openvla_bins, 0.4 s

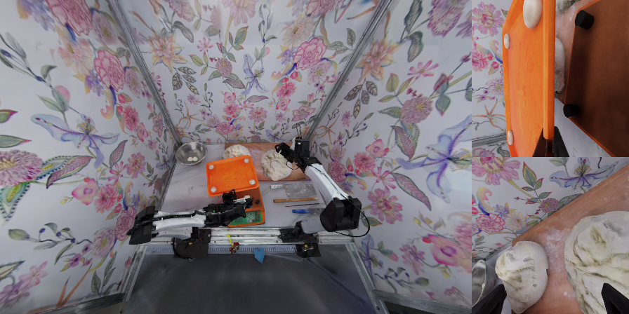R 295 -41 851, -24 -28 93, 78 51 35, 92. L -14 198 752, 21 -45 87, 14 89 43, 3. Camera 893, 0 -63 -78

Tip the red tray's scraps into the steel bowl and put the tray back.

128 128 128 128 128 128 255 97 77 150 135 134 126 0
